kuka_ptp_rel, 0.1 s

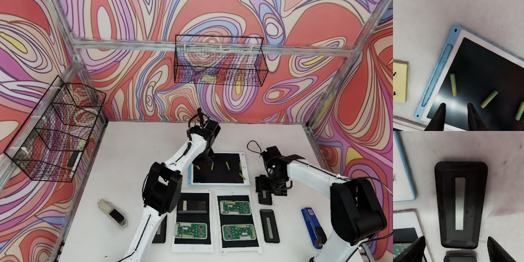R joints 16 103 65 -48 0 23, 318 -219 43, 7 2 -100, -15 -99 -3, 75. L joints -31 141 131 -68 -10 -54, 464 61 70, 24 5 -97, 41 -91 5, 24. Camera -87 114 894, 66 -4 -75, -3 -100 3

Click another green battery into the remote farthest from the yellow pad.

R: GRIP(73.8)
L: PTP_REL {A1 -0.03, A2 0.06, A3 -0.12, A4 0.08, A5 0.00, A6 -0.26}
L: GRIP(25.4)
